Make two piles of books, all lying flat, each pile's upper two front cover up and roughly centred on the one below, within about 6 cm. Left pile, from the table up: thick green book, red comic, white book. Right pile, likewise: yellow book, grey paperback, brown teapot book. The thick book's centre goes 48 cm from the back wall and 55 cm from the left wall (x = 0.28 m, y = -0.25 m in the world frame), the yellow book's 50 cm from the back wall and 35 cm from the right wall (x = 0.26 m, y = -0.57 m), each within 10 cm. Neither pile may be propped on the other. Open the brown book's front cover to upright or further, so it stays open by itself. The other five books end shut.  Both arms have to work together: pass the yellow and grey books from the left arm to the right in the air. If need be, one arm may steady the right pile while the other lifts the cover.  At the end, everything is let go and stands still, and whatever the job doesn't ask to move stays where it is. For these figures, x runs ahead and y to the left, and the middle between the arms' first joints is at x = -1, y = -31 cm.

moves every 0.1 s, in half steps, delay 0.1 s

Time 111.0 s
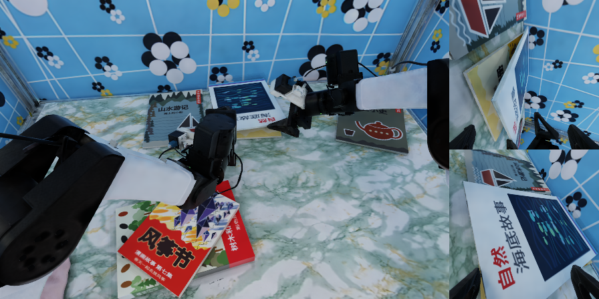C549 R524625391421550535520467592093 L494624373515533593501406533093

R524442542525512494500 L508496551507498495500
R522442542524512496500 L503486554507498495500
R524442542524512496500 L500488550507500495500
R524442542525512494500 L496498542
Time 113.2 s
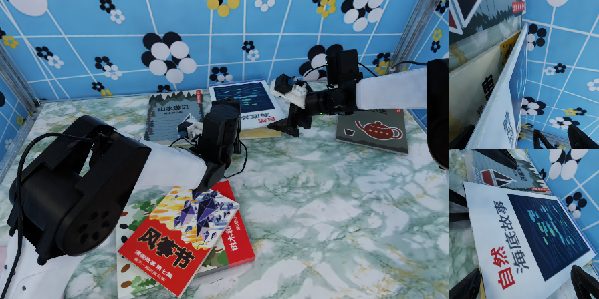C549 R524625391421550535520467592093 L497626386516529594498405530093

R524442542524512496500 L495502508
R524442542525512494500 L495502508
R524442542525512494500 L495502510
R524442542525512494500 L495502508
R524442542524512496500 L495502508
R524442542524512496500 L495502506
R524442542524512496500 L495502506
R524442542525512494500 L495500506
R522442542525512494500 L495502506
R522442542524512496500 L498502504
R524442542524512496500 L498500504
R524442542525512494500 L498502504
R524442542525512494500 L498502504
R524442542524512496500 L498500504498500502460
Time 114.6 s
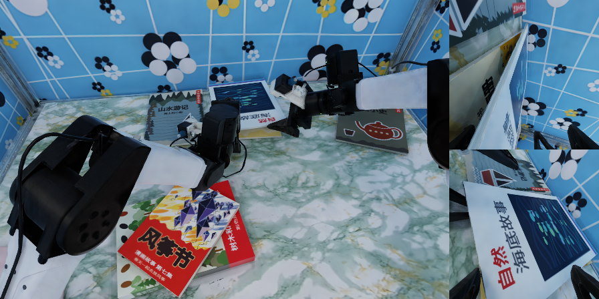C549 R524625391421550535520467592093 L497626386516529594498405530093

R524442542524512496500 L498502504498500502460
R524442542524512496500 L497500506500500502460
R524444542525512494500 L497496506500500502460
R524444542525512494500 L497492506502500500460
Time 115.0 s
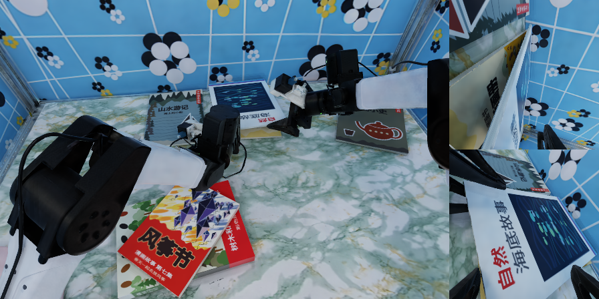C549 R524625391421550535520466592093 L497628386516532594499405532035

R525450540523512494500 L499482508504500498475
R527458539521512494500 L499476510506500497492
R523474532517512493500 L500498504498500498495
R523476532515512493500 L500500502496500498495
